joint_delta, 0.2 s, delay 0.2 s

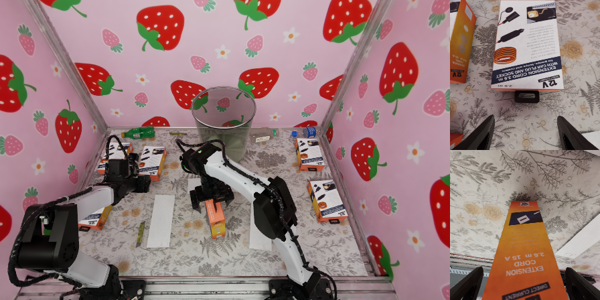R joints 47 124 115 -91 -6 31, 244 -18 131, -20 -5 -98, 26 -97 0, 94. L joints -1 91 45 -4 2 2, 389 291 73, 64 -5 -77, -7 -100 0, 72. Camera -116 -57 885, 63 0 -77, -1 -100 0

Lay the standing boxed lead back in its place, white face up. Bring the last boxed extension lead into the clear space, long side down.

R525380439565557562494 L500500500500500500499
